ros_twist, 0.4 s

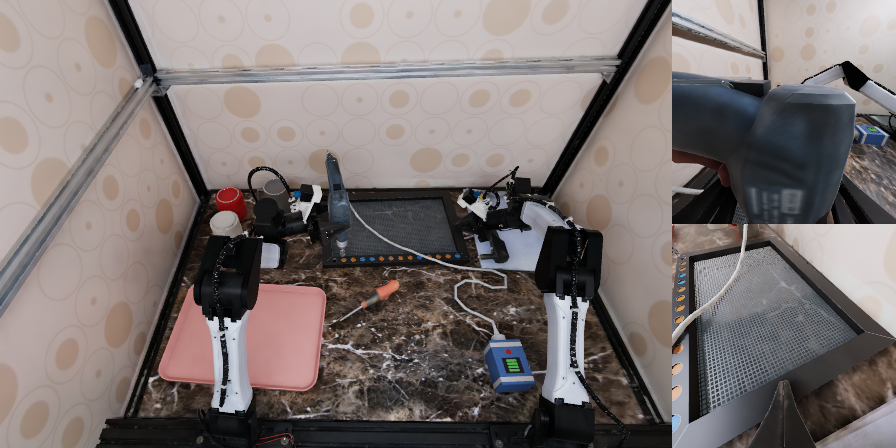R 568 -248 33, 32 74 -59, 91 -40 -1, 0. L 466 101 203, 21 -97 7, -98 -21 -2, 77. Camera -143 84 877, 65 3 -76, 2 -100 -3

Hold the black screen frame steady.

right_twist: {linear: {x: 0.000, y: 0.000, z: 0.000}, angular: {x: 0.00, y: 0.00, z: 0.00}}
right_gripper: {position: 0.000}
left_twist: {linear: {x: -0.001, y: 0.000, z: 0.004}, angular: {x: 0.00, y: 0.00, z: 0.00}}
left_gripper: {position: 0.036}
